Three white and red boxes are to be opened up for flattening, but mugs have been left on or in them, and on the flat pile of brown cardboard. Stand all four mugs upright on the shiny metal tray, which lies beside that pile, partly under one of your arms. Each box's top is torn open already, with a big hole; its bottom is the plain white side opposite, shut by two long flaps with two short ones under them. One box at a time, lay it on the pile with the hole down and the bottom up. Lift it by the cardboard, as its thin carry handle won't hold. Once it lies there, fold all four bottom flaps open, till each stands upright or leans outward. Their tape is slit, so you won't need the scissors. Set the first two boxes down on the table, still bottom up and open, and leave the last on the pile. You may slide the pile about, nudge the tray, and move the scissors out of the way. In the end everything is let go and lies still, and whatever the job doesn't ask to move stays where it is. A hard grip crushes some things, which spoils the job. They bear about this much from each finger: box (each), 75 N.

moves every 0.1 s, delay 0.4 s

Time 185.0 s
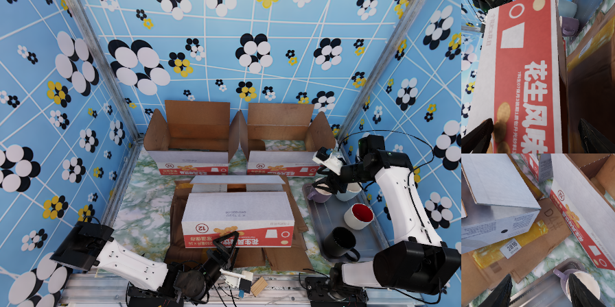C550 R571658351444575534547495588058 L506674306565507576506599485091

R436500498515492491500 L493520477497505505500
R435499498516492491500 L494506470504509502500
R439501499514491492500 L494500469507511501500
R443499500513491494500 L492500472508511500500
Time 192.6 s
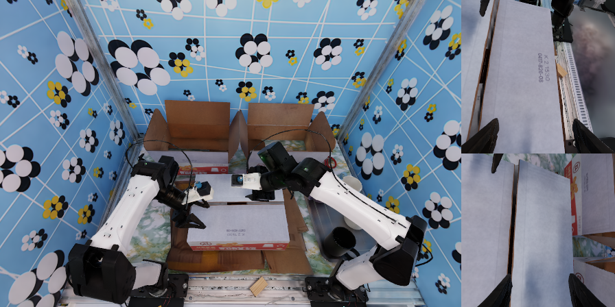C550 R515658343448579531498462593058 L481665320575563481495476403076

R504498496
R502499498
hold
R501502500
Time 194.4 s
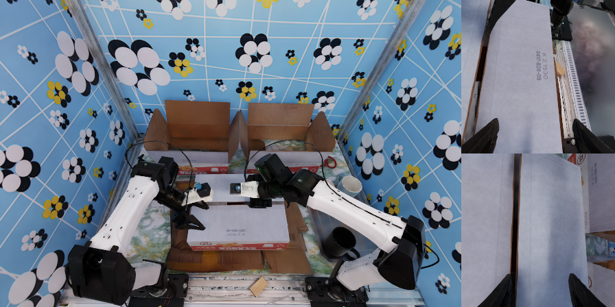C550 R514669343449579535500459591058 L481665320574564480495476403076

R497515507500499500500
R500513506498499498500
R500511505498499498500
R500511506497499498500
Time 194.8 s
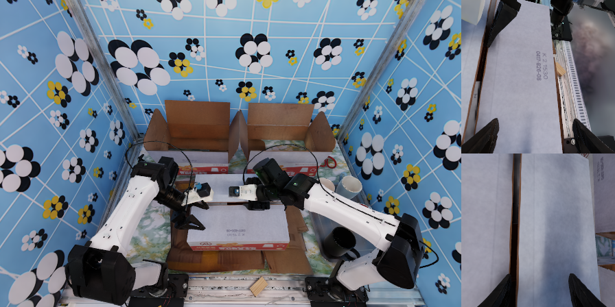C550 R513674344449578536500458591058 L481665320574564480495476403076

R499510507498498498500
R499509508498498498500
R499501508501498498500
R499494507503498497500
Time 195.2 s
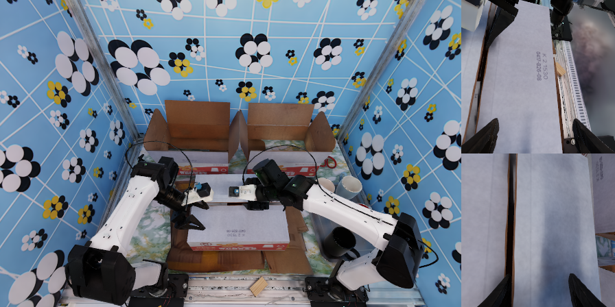C550 R513675345449578537501458591058 L481665320574564480495476403076

R498488508506498497500
R498482509509499498500
R497478512512499498500
R497473513515499499500
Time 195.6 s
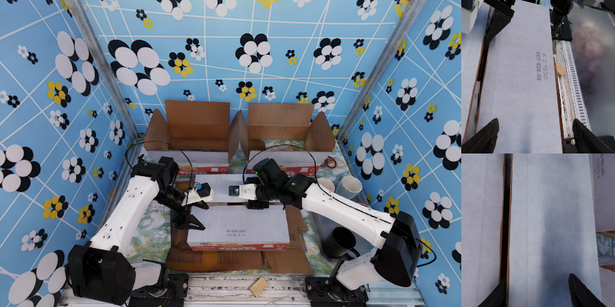C550 R514675346449578536500458591058 L481665320574564480495476403076

R497468514514499500500
R497465515513499501500
R495463516512499502500
R495464516510499503500
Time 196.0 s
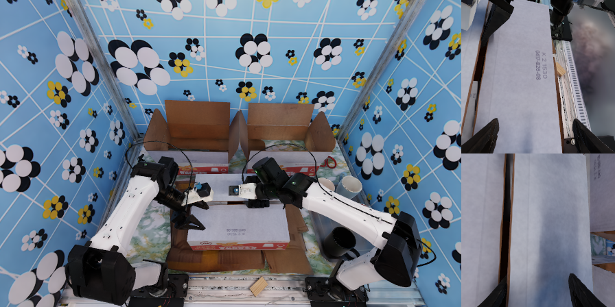C550 R514673347451578540498453588058 L481665320574564480495476403076

R496472513508499503500
R497481511506500502500
R497489508504500501500
R498490507504500501500
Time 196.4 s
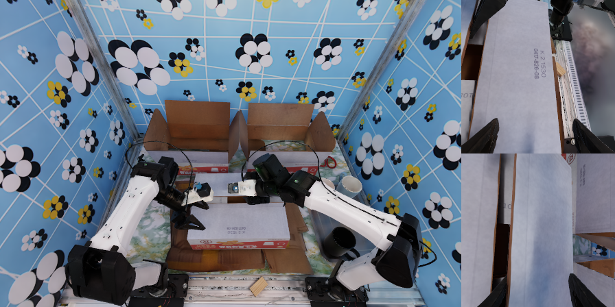C550 R513666349450574545497446584058 L481665320574564480495476403076

R498490507504500501500
R498490508504500501500
R498491507504500501500
R498494506
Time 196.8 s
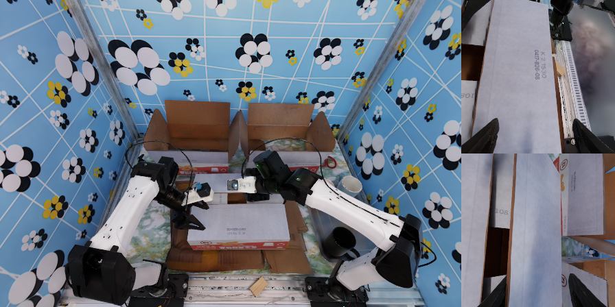C550 R513663350449573546497445583058 L481665320574564480495476403076

R499498504
R499500503
R499500503
R499501502
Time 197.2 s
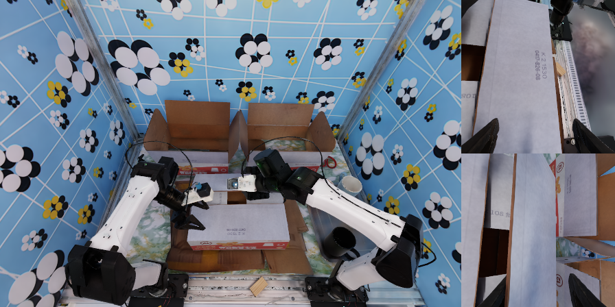C550 R512661351449571548497443582058 L481665320574564480495476403076

hold
hold
R500502500
R500502500
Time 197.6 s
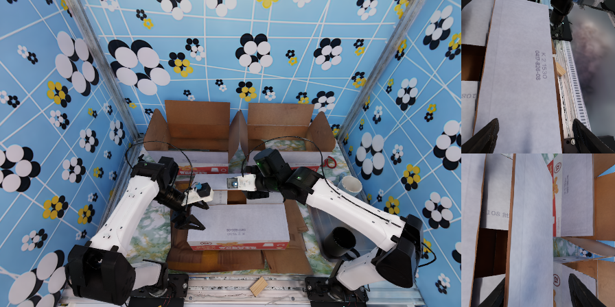C550 R512661351449570549497441581058 L481665320574564480495476403076

hold
hold
hold
hold
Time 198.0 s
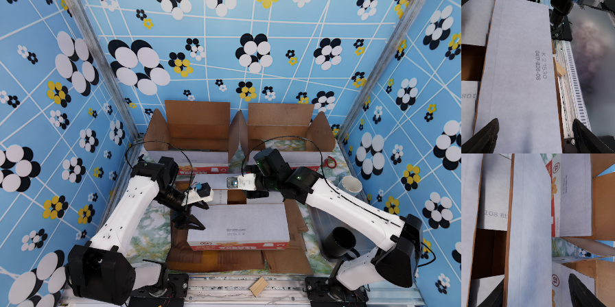C550 R512661352449570550498441581058 L481665320574564481495476403076

hold
R499493499499495504500
R499485501499490508500
R501474506498487512500
R502464509499484515500
R501464516498487513500
R499472520496489509500
R495483525493490506500 L503502510
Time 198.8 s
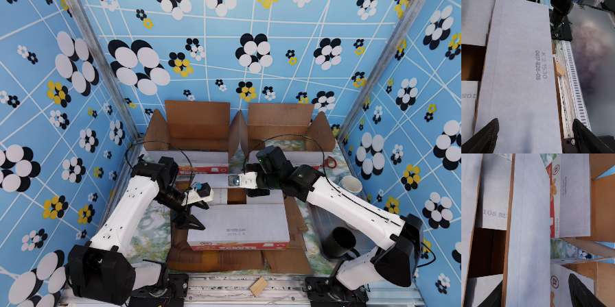C550 R513659354444569547497442582058 L481665320574564481495476403076

R495490527491490506500 L506503519501498500500
R497496530490491505500 L511505531501497500500
R498501532490492505500 L514504539503497500500
R499504529493495503500 L516503542504497500500
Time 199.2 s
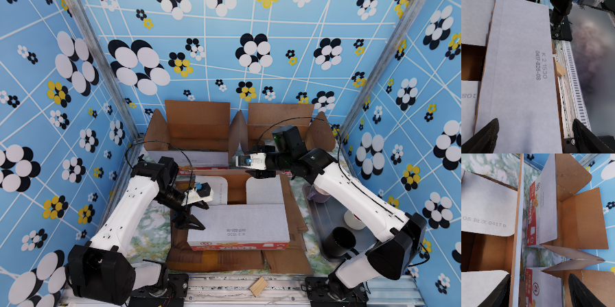C550 R515646366433560544500441580058 L481665320574564481495476403076

R499507526495497502500 L516502543504497500500
R498507510496497501500 L513501534503498500500
R497504500496497501500 L511500527502499500500
R497504492496497500500 L506499517
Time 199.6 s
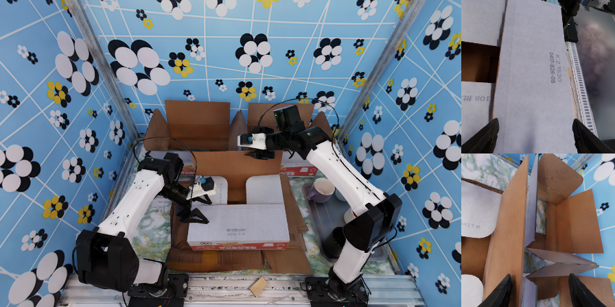C550 R515643381429559540500444583058 L484668329574564481498474403076

R497503492496497501500 L504498511
R497504493496497501500 L502497507
R497505493496497501500 L502497506
R497505494497498500500 L502497506
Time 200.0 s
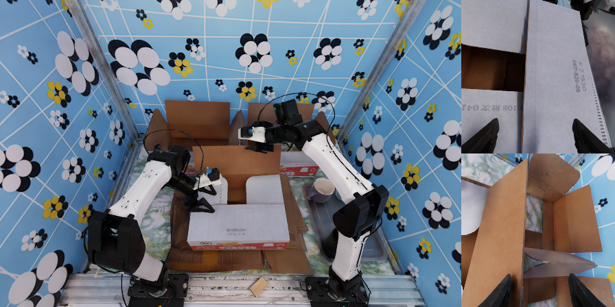C550 R515644386429559539501445583058 L487670337574564482499474403076

R498505496498498500500 L502497506
R499504497 L502497504
R499504499 L501499502
R499504499
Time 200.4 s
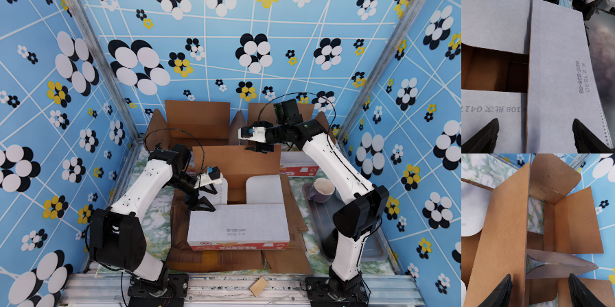C550 R515644385428559537500446584058 L487669337575564483500474403076

R500504500
R500503500
R500502500
hold
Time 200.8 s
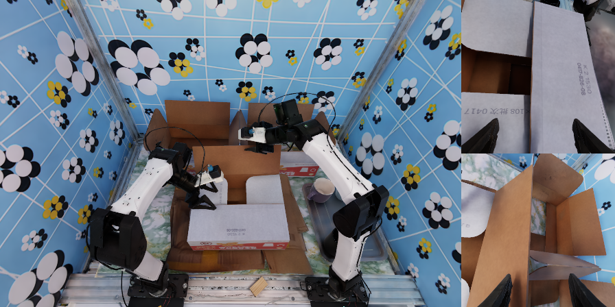C550 R515644384428559536499447585058 L488669338575564483499476403076

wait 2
L508501499495500501500
L517502497490499500500
L530504493482498500500
L539505491476497499500
L538504491478498498500
L533503492482498497500
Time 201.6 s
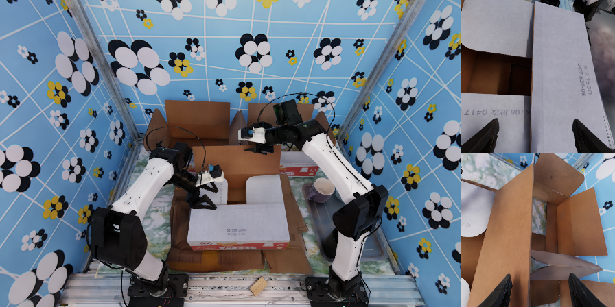C550 R515645384428559536499447585058 L490669338574565481499473404076

R508496498503504495500 L520505491490499496500
R516491496506507490500 L512508490495499495500
R521484492509512488500 L507513486496499495500
R522473488511514489500 L504517482496500496500
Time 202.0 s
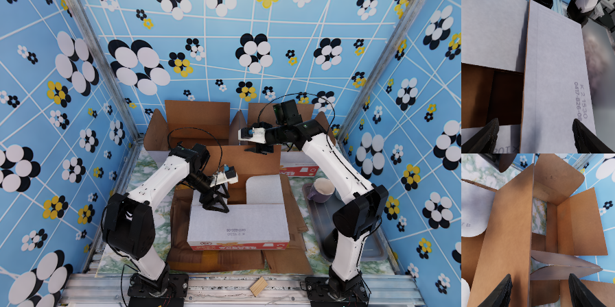C550 R515645384428559536499447585058 L501673335572562468500454411076

R521465484509523496505 L500498478495500498500
R521462485506532503505 L496487474492500501500
R519474484500540510507 L493477475492500502500
R517481486497544514500 L493469479495500501500
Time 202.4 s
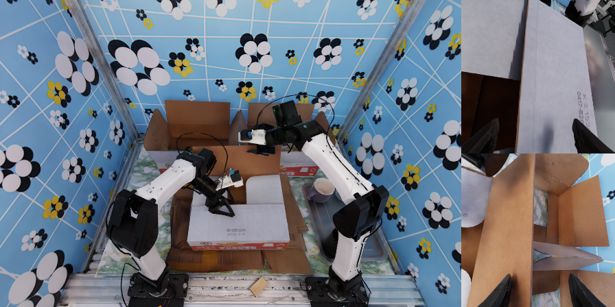C550 R518647384436565540499446584058 L503677333573559466499451413076

R516489486495546517506 L495463484505499500500
R516491487494547518500 L497461486513498500500
R517492486494547519507 L497462481523496501500
R519492485494548519505 L497462479529494501500
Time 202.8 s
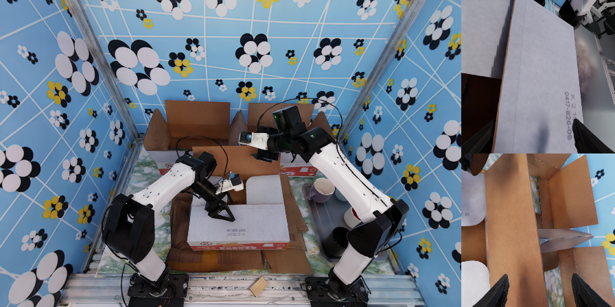C550 R522643375451566557522447582067 L503673328572558463499448415076

R520494482494548519507 L497467475533492501490
R521496479493547518505 L496476473533490501490
R522499478493547516507 L496488475532488502489
R523500477493546515500 L496494478531486502494
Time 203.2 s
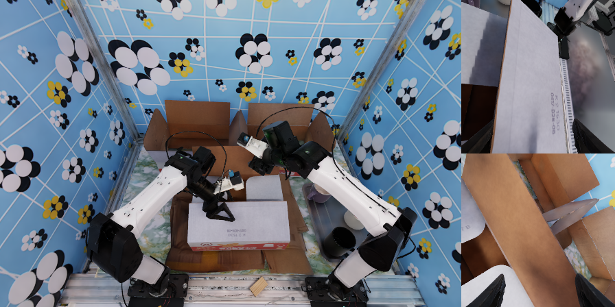C550 R522647369468569565558460571075 L503660322573564477500467406076

R521500478494545514506 L496501483528486501494
R517502479495544512500 L496503488526485500500
R514507479496542509506 L497506493522486499500
R512510478496540506500 L498505495519488498500
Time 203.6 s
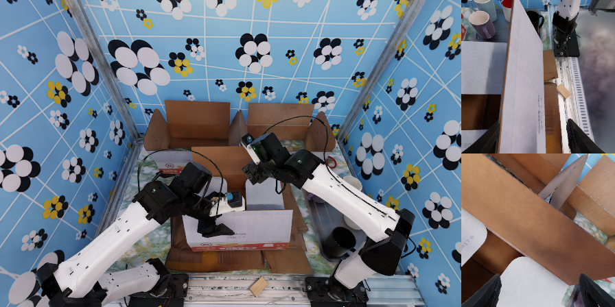C550 R524651361486574566585475546083 L502652307574567501500502400061

R508512480499533501500 L500505495513493498500
R504512482501526496500 L502505491508498498500
R499516484504517489500 L502502497505498497500
R495519486506509483500 L502500502503497497500
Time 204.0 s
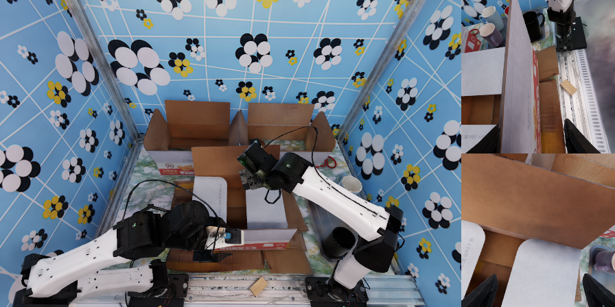C550 R525656353502580561598486515090 L501654296573566516499524403058

R492518489506504484500 L502499506502496496500
R490514492505501487500 L502498506502497496500
R496500499506501492500 L503498505501497496500
R501490504507502496500 L503498505501498496500
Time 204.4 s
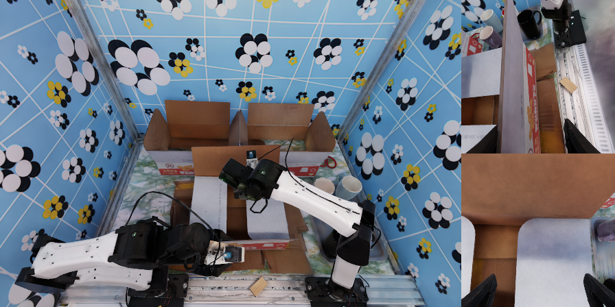C550 R521665346518581556598478500090 L501656292573566518497529404058

R505484506508502498500 L503498504501498497500
R506484506508502498500 L502498503
R506485506507502498500 L501498502
R506486505507501498500
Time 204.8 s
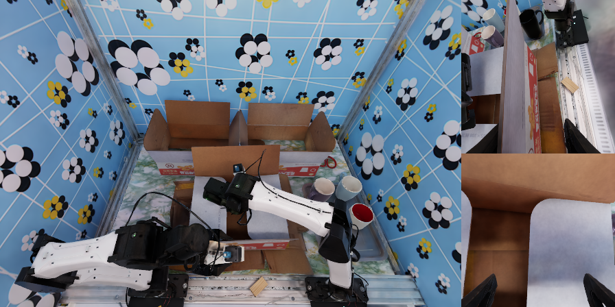C550 R517673343526580554595468502090 L501656293573565519499530405058

R504488504506501499500
R503492503504501499500
R502494501
R501495501
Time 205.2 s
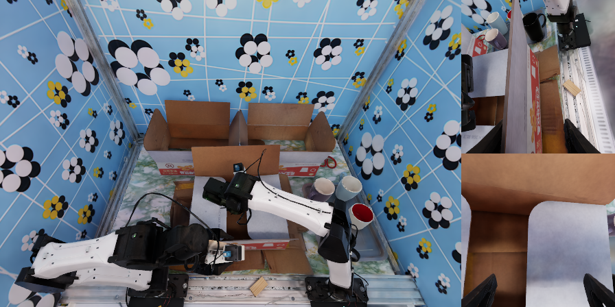C550 R517671344527578556595468499090 L501655293575563521500531405058

hold
hold
hold
hold
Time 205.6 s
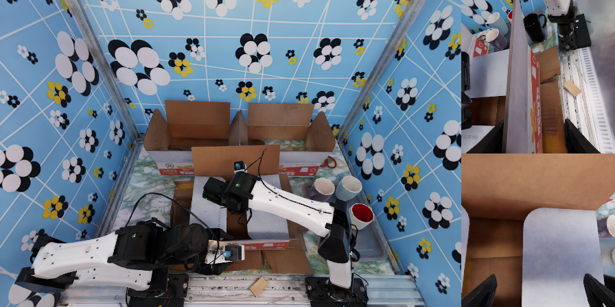C550 R518669344529576559594466497090 L501655293575563521500531405058

R503506500501499495500
R507512501503499490500
R510521501503498488500
R512530501502498488500
R513536503502498494500 L495493501500496502500
R511536505502498500500 L490485503499491504500
R520518503501499501500 L486471503499487504500
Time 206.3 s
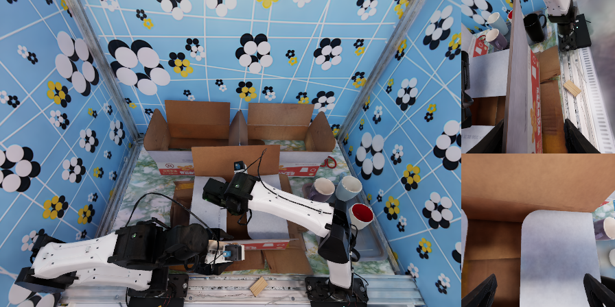C550 R520670344532573561592462497090 L501655293575563521500531405058

R526498501500499500500 L484459503500485503500
R525475500 L478464511499481502500
R524463497498500497500 L473473519498477502500
R516458497499498504500 L461485532497469503506
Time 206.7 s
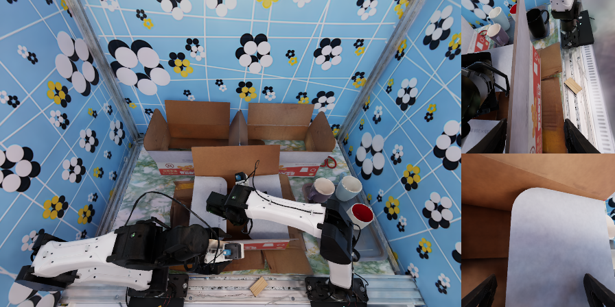C550 R525682343537570561588453500090 L500652294572565524505530405058

R511455500500497512500 L453490540496464503506
R516454500501497519492 L452492546496461503509
R518454501501496524492 L454493547495461502506
R522461501501495526487 L466495548495462500510
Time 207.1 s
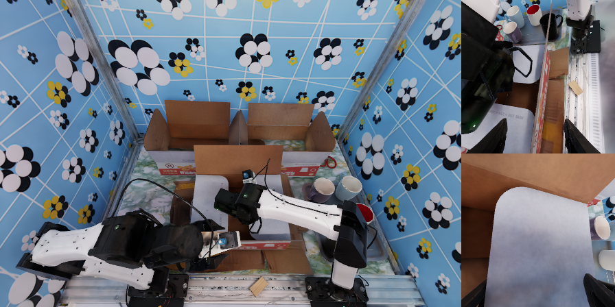C550 R529673343534570562590457499090 L494641296567566535523527406060

R525470500501494526491 L477499549496463499507
R528482500500493525487 L489507552496462498512
R526487501501491526492 L497511555496461497509
R525495501502490527489 L504517555498460496512
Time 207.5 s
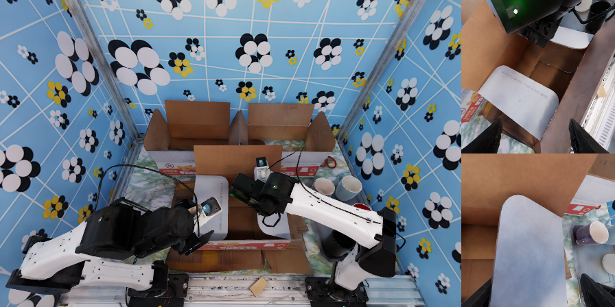C550 R535655344516572567598480498079 L480638312546568557560522423072

R523498501503488527493 L508522554499460496508
R522505501503493521494 L518533544500462495506
R521508501502497514500 L525540536500463494500
R505507503501496509500 L532547526500467495500
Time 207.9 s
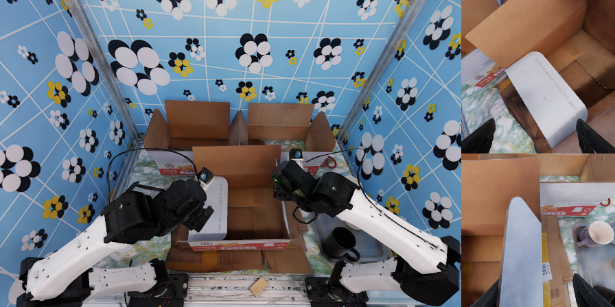C550 R551649343499572569600504497064 L477643328519573566587520454087

R494505504500495506500 L535547520501471496500
R488502505501494504500 L530539512500481500500
R488501505501494504500 L521530507499490504500
R489501505501495503500 L510512503501495504500
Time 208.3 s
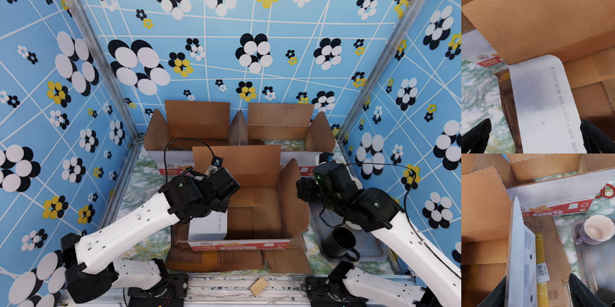C550 R564651342491570571598519494059 L485658341494576564597518487092

R489502505501495503500 L504500502502498503500
R492501504501496502500 L501493501503499502500
R495501503501498502500 L500492501503500502500
R497499502 L500493501503500502500
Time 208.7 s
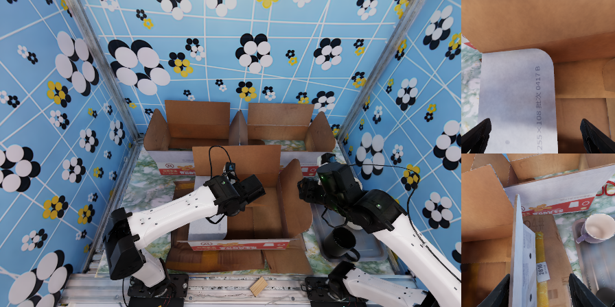C550 R563651342488570570598521496059 L493671343483579559598521500092

L500493501502500503500
L500495501502500503500
L499497500
L497501499
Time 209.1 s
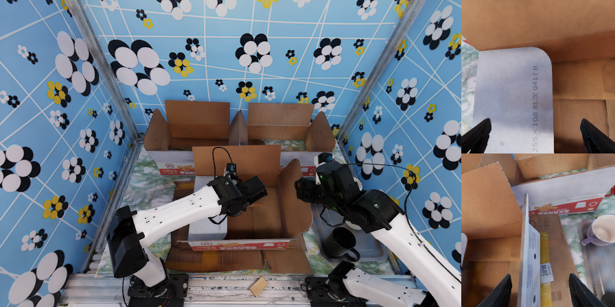C550 R561651343485570570597522499059 L494671344483578560598520501092

L498502499
hold
hold
hold
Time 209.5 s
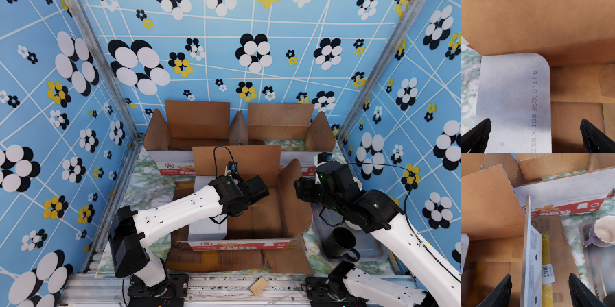C550 R561651343484569570597523500059 L495669344482576562598521502092

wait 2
L498507502501500504500
L495513503502500510500
L494523504503500511500
L492531504502500511500
L491534504502501506500
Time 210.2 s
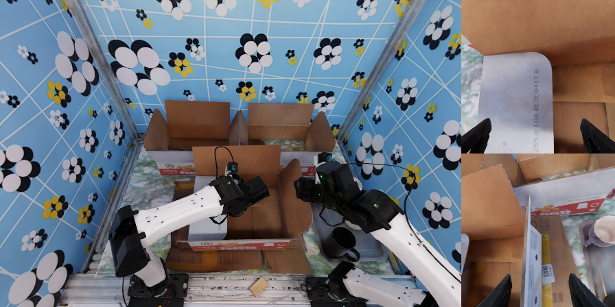C550 R561651343484569570597523500059 L494669344481576562597522502092

L491533506502501500500
L482520503500502500500
L473503501499502501500
L472479498499500500500
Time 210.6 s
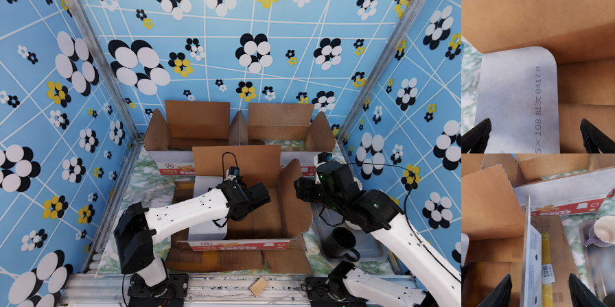C550 R561651343484569570597523500059 L492678344473573563594533502092

L473468494497500502500
L483461494498502496500
L488457496499503489500
L484457496500504481492
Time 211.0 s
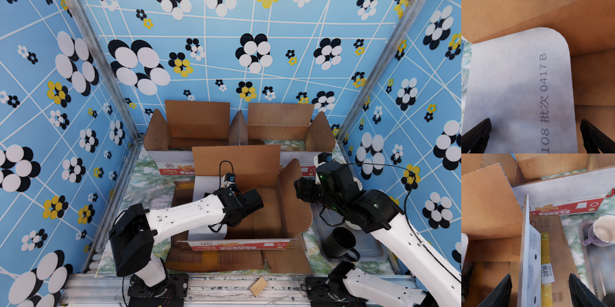C550 R561651343484569570597523499059 L486682345472572563594535502092

L482457497500506477492
L477462497501507475487
L475468497501508476492
L475478497501510476488
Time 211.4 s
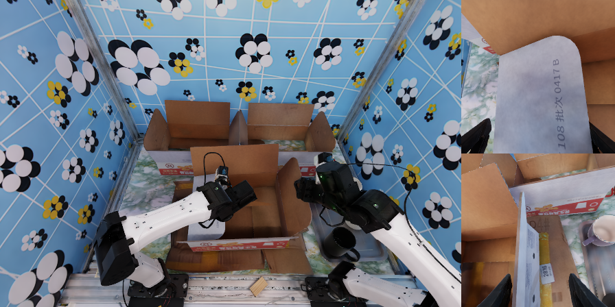C550 R561651343485569570597523499059 L482669344480573565597525501090

L478486497501513475492
L480493497502515475489
L484496497504517474493
L489499498506516477493
